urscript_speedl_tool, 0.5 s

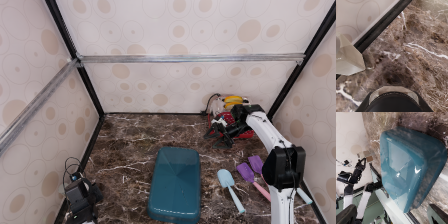R 189 664 449, -82 56 -14, 57 82 -3, 88. L -361 760 262, -37 71 60, 82 -5 56, 43. Camera 847, -2 72 70, 100 2 0

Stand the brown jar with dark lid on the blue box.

speedl(in_tool([0.000, 0.000, 0.000, 0.00, 0.00, 0.00]), a=5) # right
rq_move(0) # right
speedl(in_tool([0.044, 0.262, -0.051, -0.73, -0.04, 0.71]), a=5) # left
rq_move(170) # left
